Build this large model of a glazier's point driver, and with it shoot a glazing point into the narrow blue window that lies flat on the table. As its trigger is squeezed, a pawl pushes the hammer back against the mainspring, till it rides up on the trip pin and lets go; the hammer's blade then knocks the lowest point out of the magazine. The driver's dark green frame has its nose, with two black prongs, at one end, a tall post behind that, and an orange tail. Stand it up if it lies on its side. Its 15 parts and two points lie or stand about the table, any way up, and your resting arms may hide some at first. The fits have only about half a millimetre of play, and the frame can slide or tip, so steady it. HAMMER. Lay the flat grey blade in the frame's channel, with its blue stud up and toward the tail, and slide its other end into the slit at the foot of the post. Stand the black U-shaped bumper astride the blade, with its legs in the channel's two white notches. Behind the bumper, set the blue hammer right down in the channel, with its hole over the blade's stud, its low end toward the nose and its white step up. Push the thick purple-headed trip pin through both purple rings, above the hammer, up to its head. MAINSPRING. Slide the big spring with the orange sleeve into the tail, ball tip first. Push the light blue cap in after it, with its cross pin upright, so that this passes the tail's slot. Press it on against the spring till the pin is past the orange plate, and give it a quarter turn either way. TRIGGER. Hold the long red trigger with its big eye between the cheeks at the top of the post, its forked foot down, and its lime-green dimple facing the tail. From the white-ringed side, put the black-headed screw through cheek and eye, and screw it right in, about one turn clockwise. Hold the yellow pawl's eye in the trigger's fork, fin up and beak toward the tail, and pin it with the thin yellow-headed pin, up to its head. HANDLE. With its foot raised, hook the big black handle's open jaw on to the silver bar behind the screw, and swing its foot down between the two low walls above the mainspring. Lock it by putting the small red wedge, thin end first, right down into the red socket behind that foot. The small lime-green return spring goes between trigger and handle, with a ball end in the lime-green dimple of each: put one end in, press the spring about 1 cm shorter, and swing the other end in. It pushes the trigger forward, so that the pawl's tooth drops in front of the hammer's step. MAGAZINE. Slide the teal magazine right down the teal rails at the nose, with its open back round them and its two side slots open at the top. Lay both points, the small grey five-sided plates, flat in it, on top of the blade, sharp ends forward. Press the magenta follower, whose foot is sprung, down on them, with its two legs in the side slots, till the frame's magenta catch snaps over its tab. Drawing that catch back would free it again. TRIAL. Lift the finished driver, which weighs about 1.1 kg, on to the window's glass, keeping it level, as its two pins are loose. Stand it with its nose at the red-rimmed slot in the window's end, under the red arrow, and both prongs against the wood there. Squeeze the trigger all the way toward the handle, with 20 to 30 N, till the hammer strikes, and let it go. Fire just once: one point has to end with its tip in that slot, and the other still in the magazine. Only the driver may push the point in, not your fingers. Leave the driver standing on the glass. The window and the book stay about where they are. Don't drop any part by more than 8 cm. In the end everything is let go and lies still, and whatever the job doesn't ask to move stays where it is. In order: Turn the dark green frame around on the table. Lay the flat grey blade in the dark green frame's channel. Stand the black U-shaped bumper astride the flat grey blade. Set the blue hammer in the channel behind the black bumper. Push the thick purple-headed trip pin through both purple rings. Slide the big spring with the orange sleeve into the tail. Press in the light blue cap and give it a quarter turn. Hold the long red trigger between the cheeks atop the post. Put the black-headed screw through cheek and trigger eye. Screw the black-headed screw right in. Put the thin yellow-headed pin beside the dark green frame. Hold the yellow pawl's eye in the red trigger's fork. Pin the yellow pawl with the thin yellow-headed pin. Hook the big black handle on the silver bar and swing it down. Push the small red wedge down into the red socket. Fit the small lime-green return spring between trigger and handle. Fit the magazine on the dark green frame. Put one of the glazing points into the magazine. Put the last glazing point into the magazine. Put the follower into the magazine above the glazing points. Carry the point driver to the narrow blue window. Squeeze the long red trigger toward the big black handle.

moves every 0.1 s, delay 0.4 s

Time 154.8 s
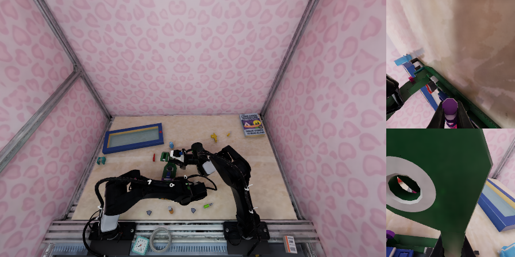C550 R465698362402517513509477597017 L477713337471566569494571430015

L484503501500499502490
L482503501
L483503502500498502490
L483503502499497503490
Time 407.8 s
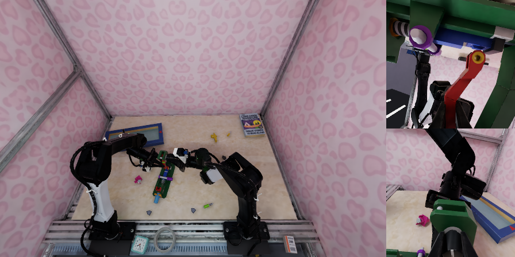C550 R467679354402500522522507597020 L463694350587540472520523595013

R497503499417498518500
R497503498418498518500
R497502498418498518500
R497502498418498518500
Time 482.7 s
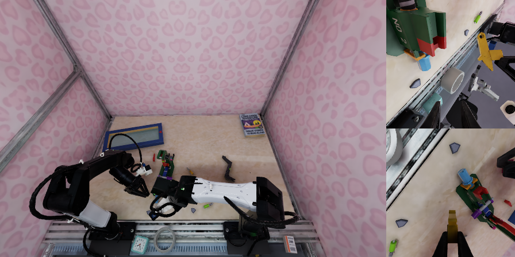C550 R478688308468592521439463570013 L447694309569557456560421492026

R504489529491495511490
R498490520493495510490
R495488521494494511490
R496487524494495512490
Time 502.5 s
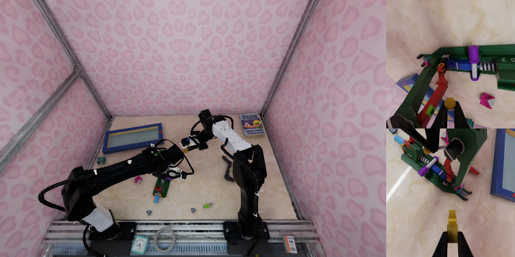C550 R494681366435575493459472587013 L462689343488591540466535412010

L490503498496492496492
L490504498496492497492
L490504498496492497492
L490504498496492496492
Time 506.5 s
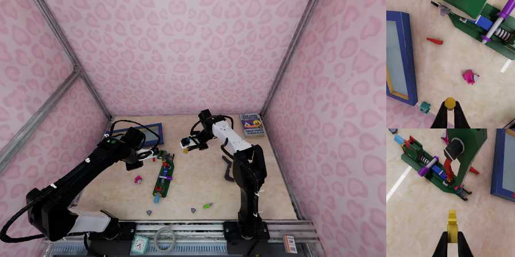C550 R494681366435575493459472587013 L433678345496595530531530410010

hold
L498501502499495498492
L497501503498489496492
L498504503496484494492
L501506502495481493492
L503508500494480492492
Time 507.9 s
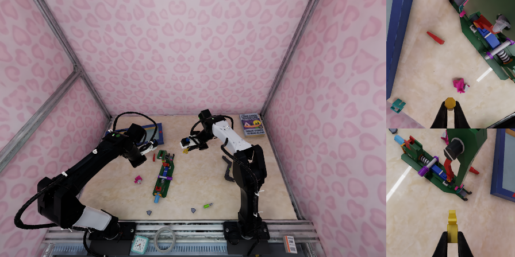C550 R494681366435575493459472587013 L434683348499598519566515426010

L503509496490475495492
L503509497489474495492
L503510496489473495492
L502510496488472495492
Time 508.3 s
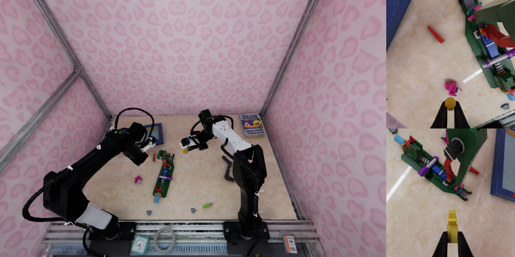C550 R494681366435575493459472587013 L435685349502599513581506441010

L502510495488472496492
L503509495488473496492
L503509494488473497492
L503509493487473497492
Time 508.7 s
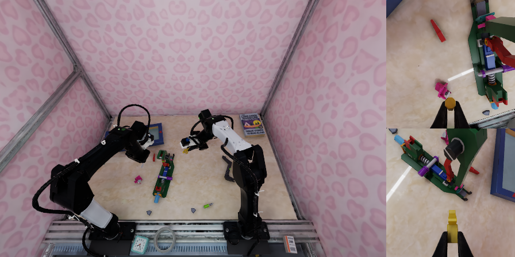C550 R494681366435575493459472587013 L437688351505600506593498464010

L502510493486472498492
L502510493485472498492
L502510492485472499492
L502509492485473499492
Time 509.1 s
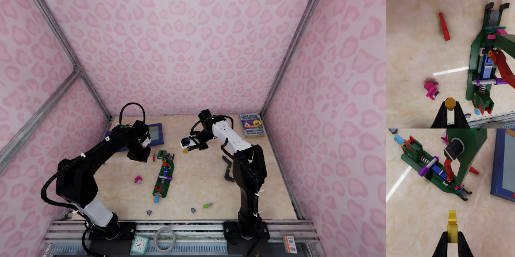C550 R494681366435575493459472587013 L438691352508600499599492491010

L502509491485473500492
L502508491484473500492
L502509491484473500492
L502508491484474501492
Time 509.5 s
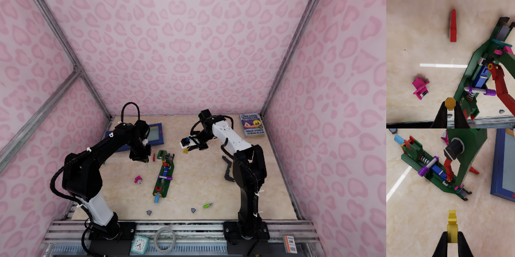C550 R494681366435575493459472587013 L440694354512599492598489519010

L502508490483474501492
L502508489483475501492
L502508489483475501492
L502508488482475502492
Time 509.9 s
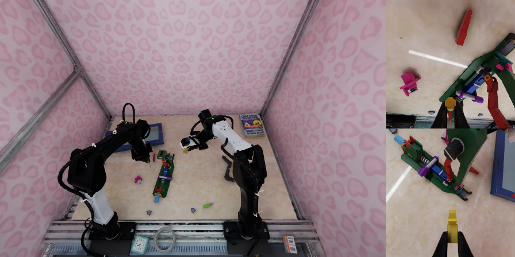C550 R494681366435575493459472587013 L441696356516598486589491545010

L502508488481474502492
L502508488481474503492
L502508487480473503492
L502507487480473503492
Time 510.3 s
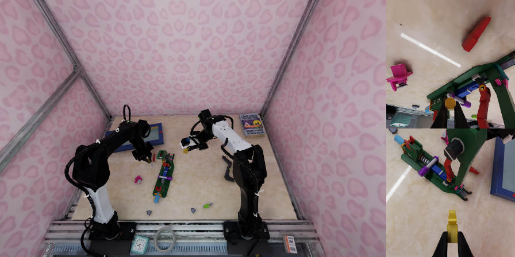C550 R494681366435575493459472587013 L442699357521596480576497565010

L503507487479473503492
L503507487478474504492
L503507486478474504492
L503507485478476504492
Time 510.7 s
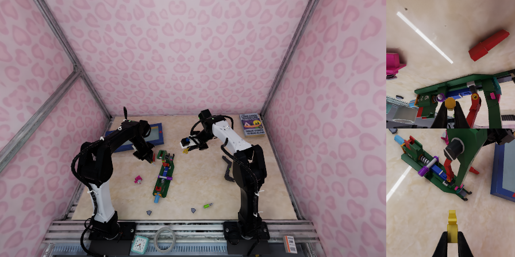C550 R494681366435575493459472587013 L443702359525594475556506582010

L502505484478476504492
L502504484479478504492
L502504484479479504492
L502504483480481504492
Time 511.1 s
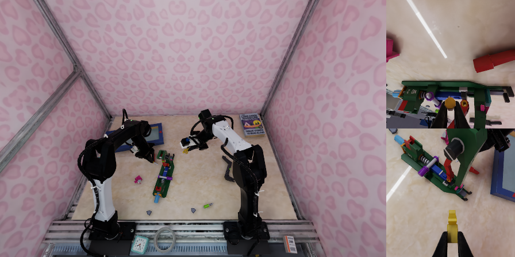C550 R494681366435575493459472587013 L444705361530591470534519592010

L502504484481483503492
L504504485486489501492
L505503486491495500492
L505502486493499499492
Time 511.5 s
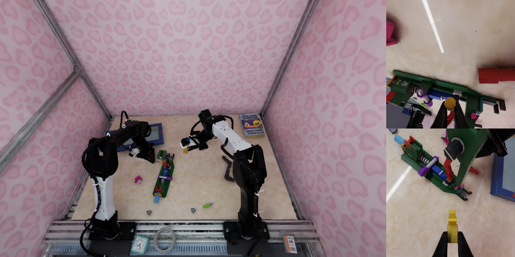C550 R494681366435575493459472587013 L445707362534588467515529594010

L505504488496502498492
L505505489498504497492
L505505488498505498492
L505505487499506497492
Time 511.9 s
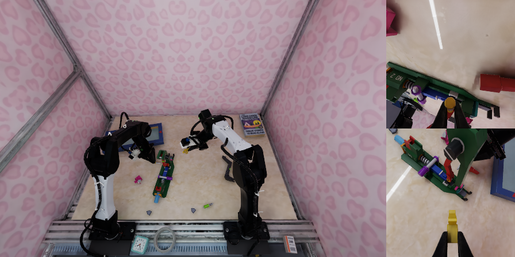C550 R494681366435575493459472587013 L445708363536587467507533594010

L505505488501507497492
L504504487501507497492
L505501487501507497492
L505498487500506497492
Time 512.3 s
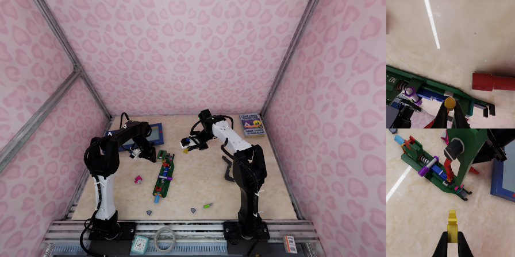C550 R494681366435575493459472587013 L446709365537588470508529595010

L504495486498505498492
L504494485497504498492
L504493484496504499492
L504494484496503499492
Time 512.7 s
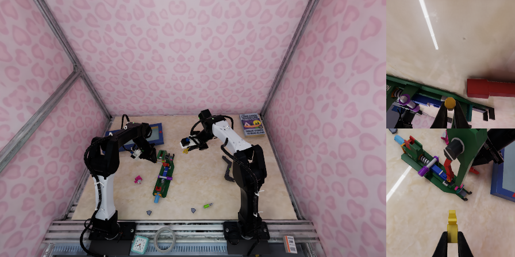C550 R494681366435575493459472587013 L446712365538588473512525596010

L503494484496503499492
L502494486496502499492
L500496491
L499498495
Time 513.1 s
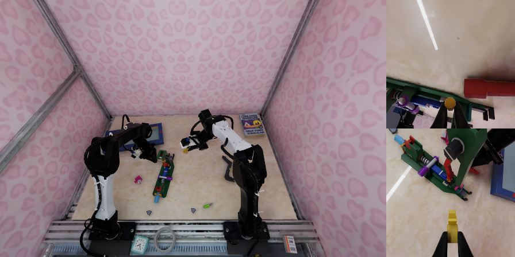C550 R494681366435575493459472587013 L446712365538588473514524596010

L499500497
hold
hold
hold
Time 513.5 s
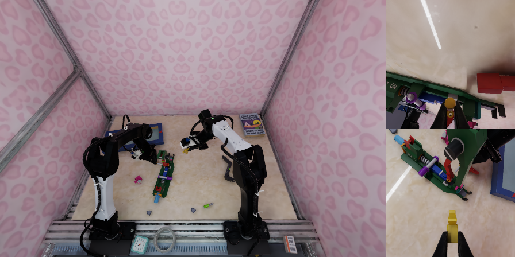C550 R494681366435575493459472587013 L447711362538587469517526595010

hold
R494499491503499497490
R489498481505498495490
R483499472508497491490
R477494466513497490490
R476490470516498490490
R477493474517500490490
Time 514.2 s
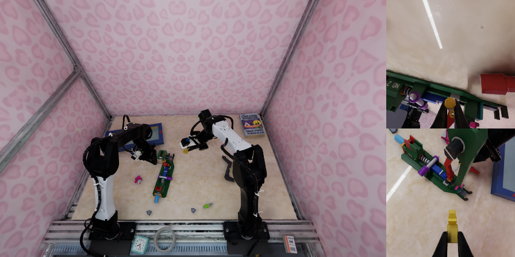C550 R493682365436576492458473587013 L447711361538587468517527595010

R477498479517501490490
R476502480517501489490
R484500490514503492490
R483498491514503493490
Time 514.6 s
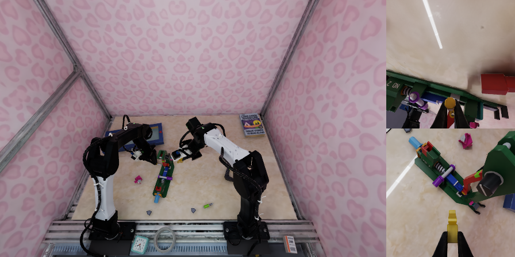C550 R484682350446584494447471580013 L447711361538587468517527595010

R481497488515503493490
R477498482517502492490
R481496486514501494490
R481500489516502494490
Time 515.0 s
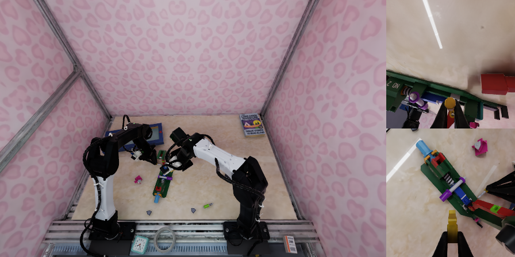C550 R476686341456590500440470574013 L447711361538587468517527595010

R480503492519502494490
R482503497518503495490
R484510502519501498490
R490516514521501499490
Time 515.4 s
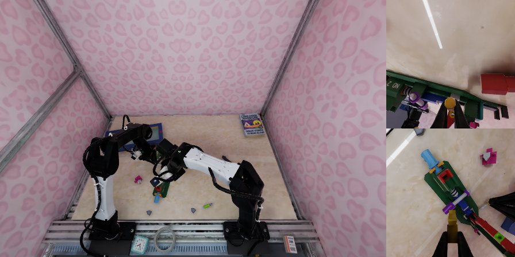C550 R469687332464593509434468567013 L447711361538587468517527595010

R492517521521501497490
R489509522520499496490
R485502519517498496490
R486500516514497495490
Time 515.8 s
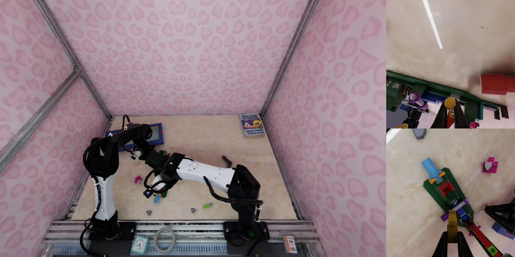C550 R465691328468592521430462560013 L447711361538587468517527595010

R488496515512498496490
R489493514511498496490
R492494512510499495490
R493496510509498495490
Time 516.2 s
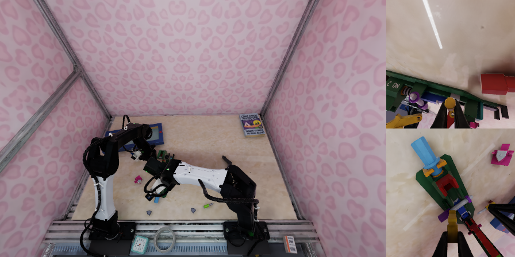C550 R464696331475591532426461554013 L447711361538587468517527595010

R495498511507498494490
R497498512506498494490
R496496512504498495490
R497496511503498495490
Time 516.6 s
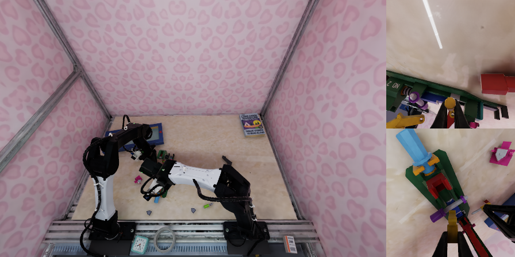C550 R462696333477590536423460551013 L447711361538587468517527595010

R497496510502497495490
R497497508501496494490
R498499508501496494490
R499499509500496494490
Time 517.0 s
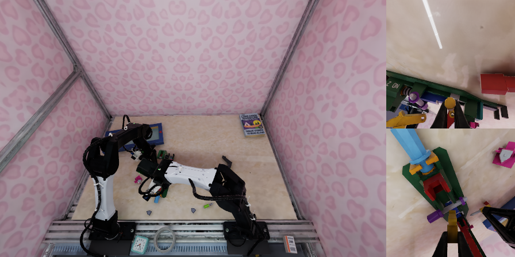C550 R461697334481591536420464548013 L447711361538587469517527595010

R499500508499496494490
R499500508499496494490
R499500507499496495490
R499500506499496494490
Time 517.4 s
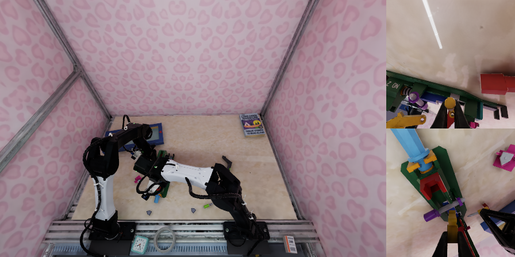C550 R459696335484592535416469545013 L447711361538587469517527595010

R499500506498496494490
R498500507498496494490
R501501507498496494490
R502502506498496493490
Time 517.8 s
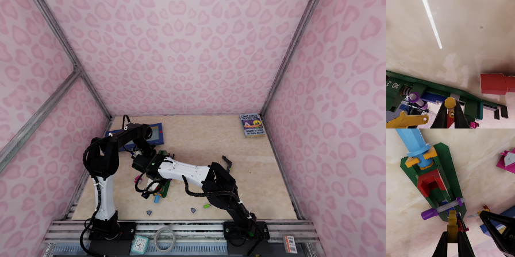C550 R459697336488594532413474542013 L447711361538587469517527595010

R502502506499495493490
R502502506500495494490
R503503505501495494490
R504503506502495494490
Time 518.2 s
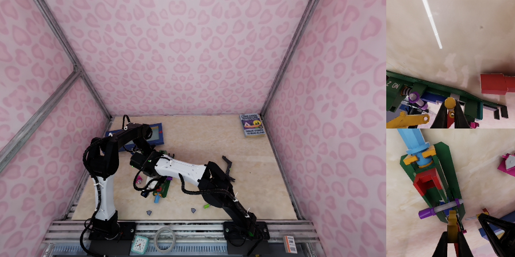C550 R458697338491595529411480540013 L447711361538587469517527595010

R502503506503494494490
R501503505504493494490
R501502506504493494490
R502502507505494494490
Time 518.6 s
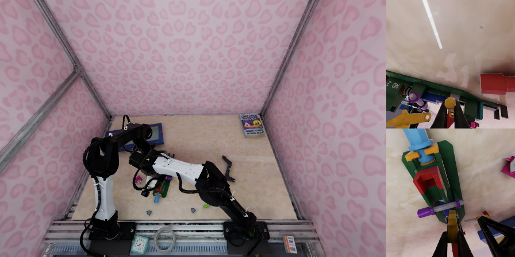C550 R457698338494596528408484536013 L447711361538587469517527595010

R502501509506494494490
R503501509506494493490
R503502510506494493490
R503502510506494493490
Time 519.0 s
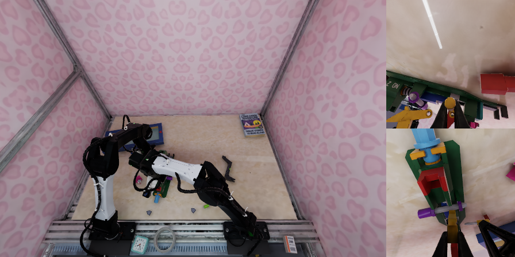C550 R457699338496596527406487531013 L447711361538587469517527595010

R503502510506494493490
R503501510506494493490
R503501510506494493490
R503501509506494493490
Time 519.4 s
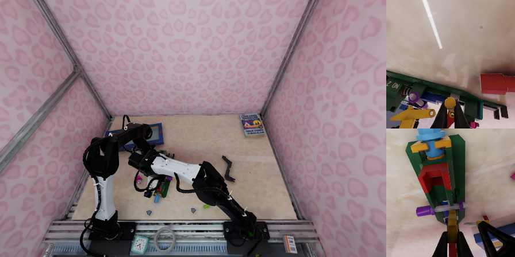C550 R458700339498596529404490526013 L447711361538587469517527595010

R504501509506495494490
R503501508506495494490
R503500507505496495490
R502500506505497496490
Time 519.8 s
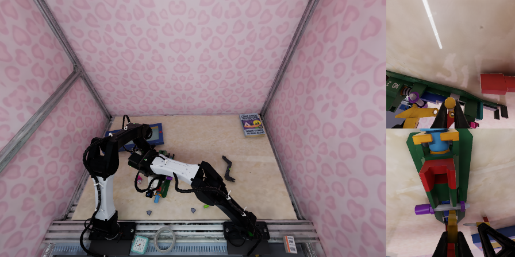C550 R458701341500595531403493521013 L447711361538587469517527595010

R502500506504498496490
R502501506504499497490
R502501505504499497490
R502500504504499497490
